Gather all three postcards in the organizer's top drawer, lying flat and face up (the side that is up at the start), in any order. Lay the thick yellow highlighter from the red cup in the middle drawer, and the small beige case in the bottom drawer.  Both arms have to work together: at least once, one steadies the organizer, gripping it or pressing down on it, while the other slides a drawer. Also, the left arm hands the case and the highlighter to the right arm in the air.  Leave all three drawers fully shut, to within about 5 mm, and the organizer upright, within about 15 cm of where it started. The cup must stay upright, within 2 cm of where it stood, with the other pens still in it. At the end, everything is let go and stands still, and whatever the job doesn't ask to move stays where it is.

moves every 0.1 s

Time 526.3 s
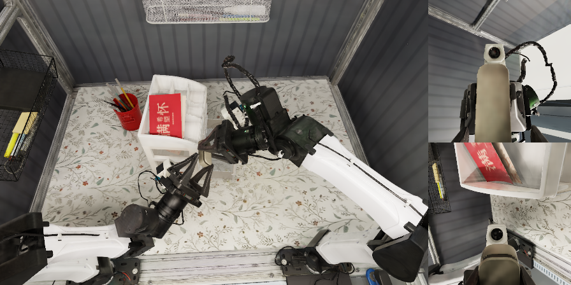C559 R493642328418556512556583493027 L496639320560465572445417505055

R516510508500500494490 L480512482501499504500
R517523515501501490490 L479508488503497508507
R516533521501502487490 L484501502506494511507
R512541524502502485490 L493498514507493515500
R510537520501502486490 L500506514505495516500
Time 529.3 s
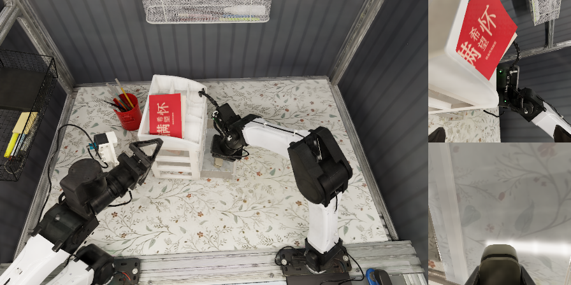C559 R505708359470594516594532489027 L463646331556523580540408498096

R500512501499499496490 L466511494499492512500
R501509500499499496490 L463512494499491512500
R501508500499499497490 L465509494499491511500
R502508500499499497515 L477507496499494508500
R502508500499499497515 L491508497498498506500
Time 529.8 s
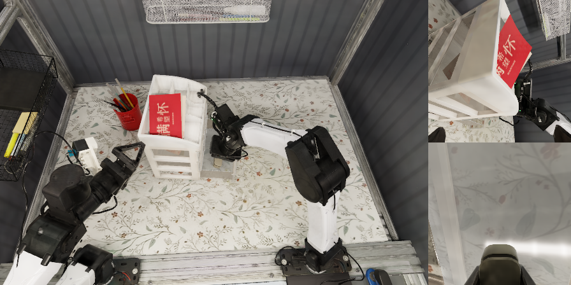C559 R504709360471594516594531489027 L452648330546527585547412503096

R502507499499499497513 L496505497499500504500
R502505499 L497503498500500503500
R502504498 L496501498500499503500
R502503498 L496501499500499503500
R503502498 L496500499
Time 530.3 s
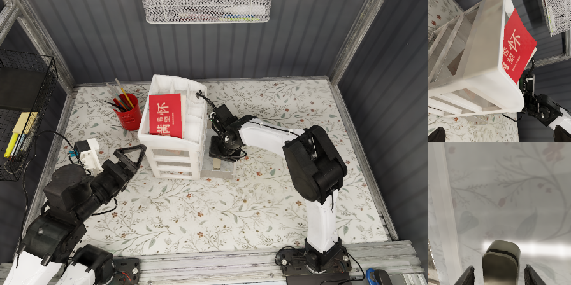C559 R504710360472595516595530490040 L452650329546530583550414504096

R503502498 L497498499
R508488495499500503500 L497497500
R512474492500500507500 L498497501
R513471491501500508500 L498498501
R515459492503500510500
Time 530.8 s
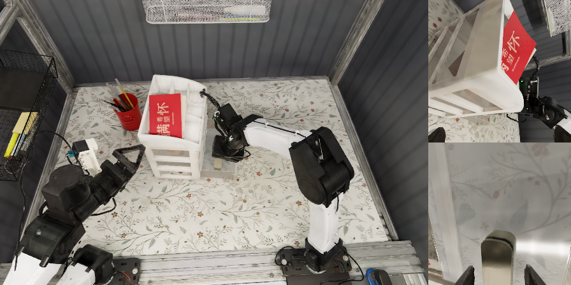C559 R507706359470594516594532490040 L452649329546530584551414503096

R514453494505499512500
R513454493505498513500
R519457490505497515490
R524460487505496516490
R525465486505496516494
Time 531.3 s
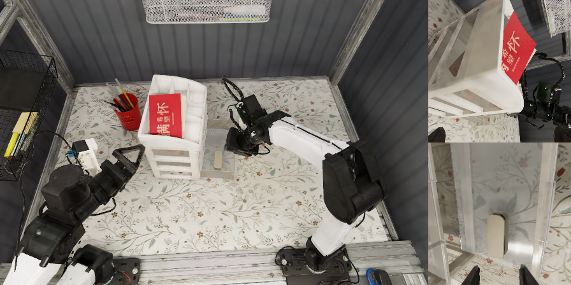C559 R516692358458588521589545492031 L452649329546530584551414503096

R528471491508497517479
R531477494510498518479
R532482497512499518489
R523497498510500517495
R512509497509500517500
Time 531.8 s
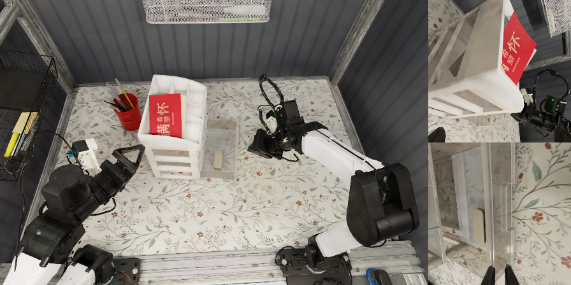C559 R531691355446580528581558491005 L451649329546530584551414503096

R506521496507500517500
R501512499507499514500
R489509502507500514500
R478512502505500514500
R475520497501500514500
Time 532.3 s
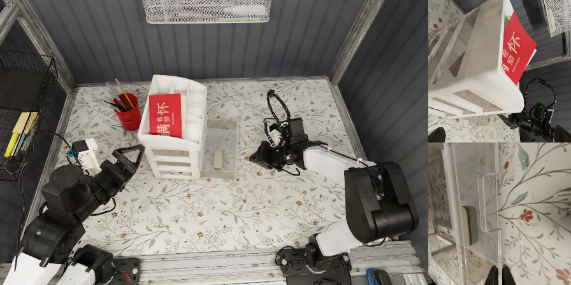C559 R531702352438573529574566489002 L451649329546530584551414503096

R465512499501499515500
R457497506504500517500
R460486510506500516500
R458485509505500516500
R457487508504501516500
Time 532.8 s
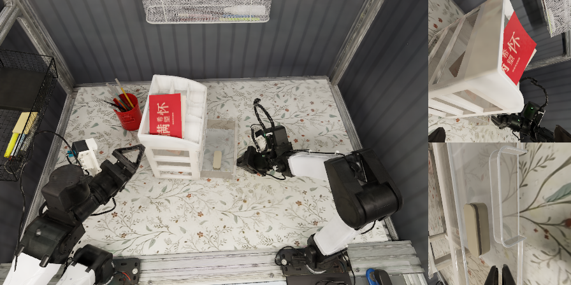C559 R518706352430566528566574489002 L451649329546530584551414503096

R462489506503500514500
R459489506503500515500
R458488507503500515500
R463487507503500513500
R462489506503499512500
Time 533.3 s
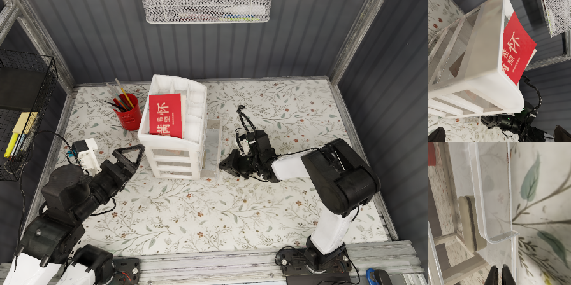C559 R504709351424559525558580488002 L451649329546530584551414503096

R460489507503499511500
R462489508503500510500
R468487508503500508500
R474484508504501507500
R476483508505500507500
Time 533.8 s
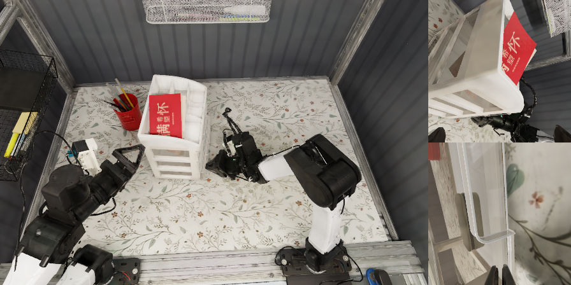C559 R492710351421556524555582488002 L451649329546530584551414503096

R481484507505500506500
R487484506504500506500
R492485506504500506500
R492485506504500506500
R500483505504500506500
R507482504504500507500
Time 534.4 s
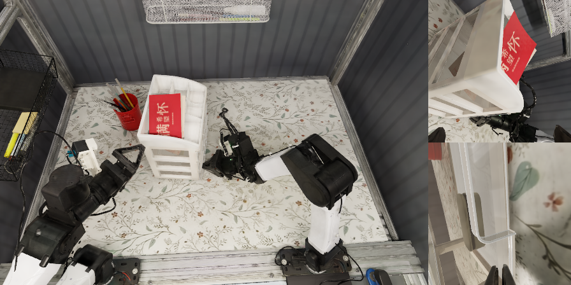C559 R490710351421556524555583488002 L451649329546530584551414503096

R518479504505500511506
R527477502505499514506
R533468504505499518511
R531456507506497522509
R522452506507496522505
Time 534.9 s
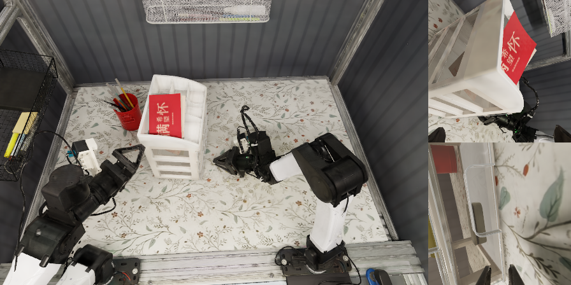C559 R502706355415545528543589486013 L451649329546530584551414503096

R513446507507495519508
R506443506506495516507
R504439508506495514500
R502449507506496511500
R504452509504497510507
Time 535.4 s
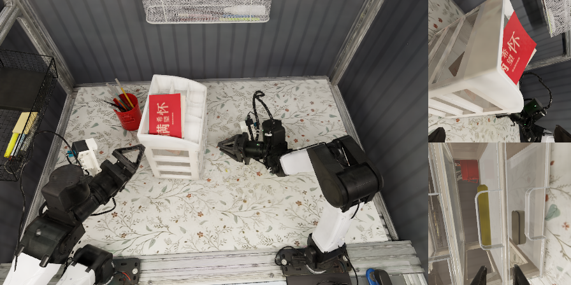C559 R505690361409529529528596493021 L451649329546530584551414503096

R505458506501497509507
R505457507501497509500
R506457507502498508500
R504464503502498507500
R499472500501498505500
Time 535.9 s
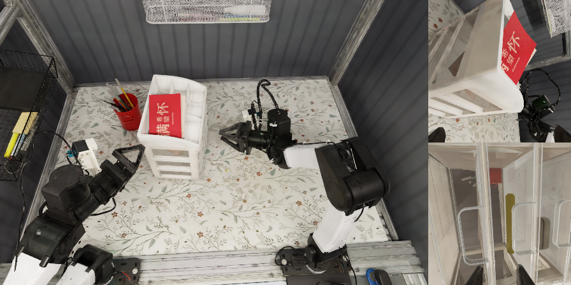C559 R506681365407522529521597493026 L451649329546530584551414503096

R494478499501498504500
R492479499501498504500
R492480499502498503500
R491483499502498503500
R492485500502499503500
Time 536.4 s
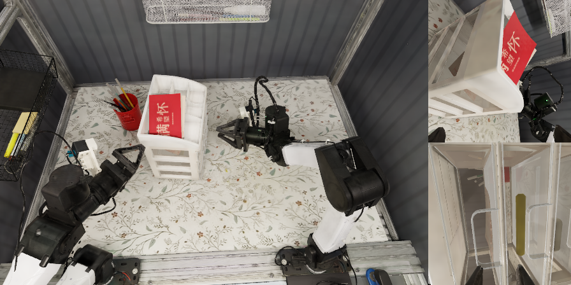C559 R503677366406520528519598493026 L451649329546530584551414503096

R492486501
R494488501
R496489501
R499491501
R500492501
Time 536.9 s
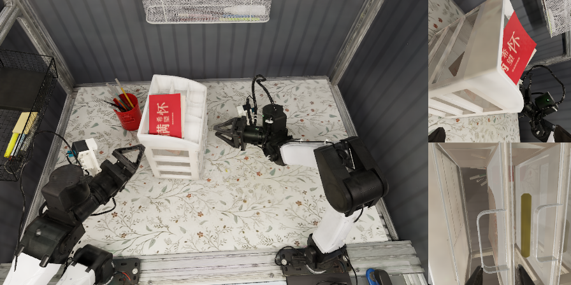C559 R501676366406520528519598492026 L451649329546530584551414503096

R500492501
R500492500
R500492500
R500493500
R500494500
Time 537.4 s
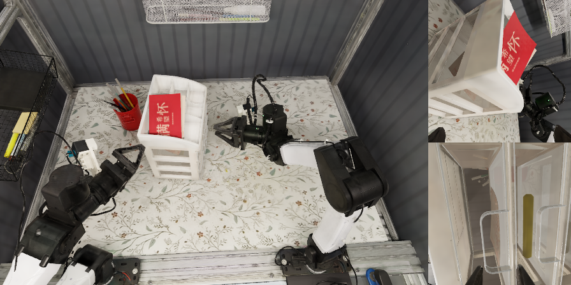C559 R501675367406519528518598493026 L451649329546530584551414503096

R500495500
R500496499
R500497499
R500497499
R500497499
R500497499
R500498499
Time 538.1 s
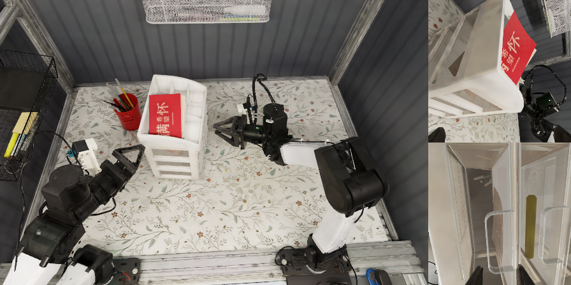C559 R501674367406518528517598494026 L451649329546530584551414503096

hold
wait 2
R494500500
R487499500
R482499501
R481501503499500499500
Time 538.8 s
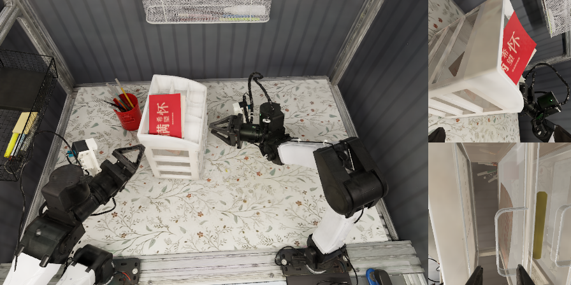C559 R497671366405517526516599496026 L451649329546530584551414503096

R483505505
R484510507497502499500
R489516506496503498500
R494520506495503498500
R494517505496502498481
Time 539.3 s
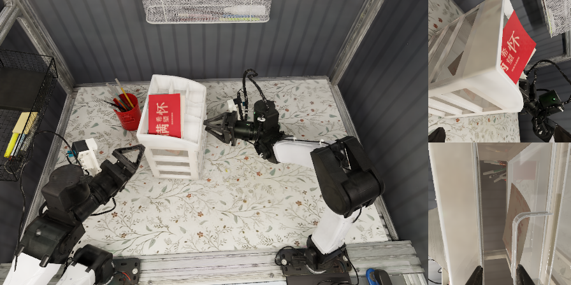C559 R493669366405515526515599498022 L451649329546530584551414503096

R492515504496502498481
R493514504496502498484
R496514505496502498495
R499515505496502497500
R499516505496502497500
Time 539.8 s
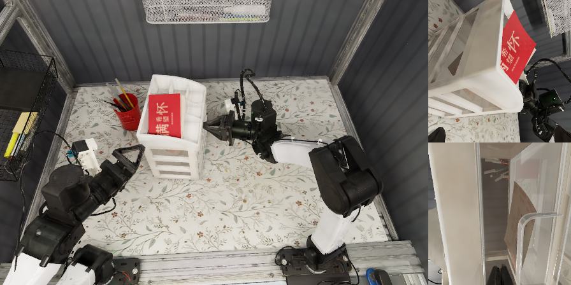C559 R491668366404515526515599498000 L451649329546530584551414503096

R499518505496502497500
R500518504496502497500
R500517503496502497500
R507510498497500498500
R515504493499497499500
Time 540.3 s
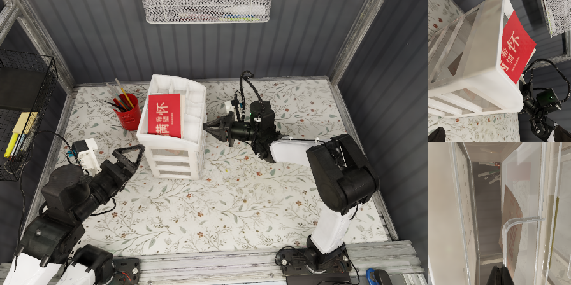C559 R491671367405517527516599495000 L451649329546530584551414503096

R528505491499497499500
R540505488498496499500
R548506486498497498500
R548501484499496499500
R545497482501495500500
